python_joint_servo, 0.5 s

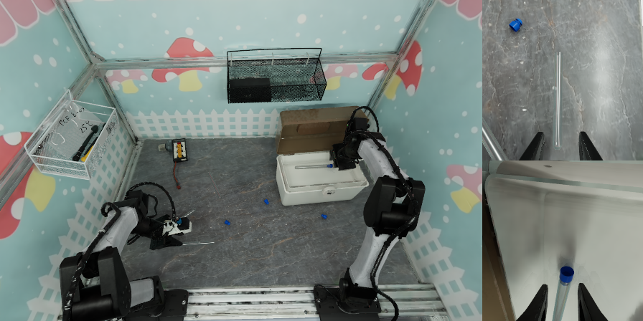R joints -7 114 99 -54 -8 74, 467 -351 139, 37 7 -93, -92 -13 -38, 25. L joints 11 75 42 -63 34 101, 184 246 85, 2 -57 -82, -100 -6 2, 34. Camera -108 29 884, 62 0 -78, -1 -100 -1
right.servo_j([-0.131, 1.992, 1.733, -0.939, -0.137, 1.297])
right.gripper.move(0.025)
left.servo_j([0.191, 1.318, 0.735, -1.104, 0.590, 1.759])
left.gripper.move(0.034)

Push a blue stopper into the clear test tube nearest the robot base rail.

right.servo_j([-0.057, 1.889, 1.805, -1.116, -0.131, 1.199])
right.gripper.move(0.033)
left.gripper.move(0.033)
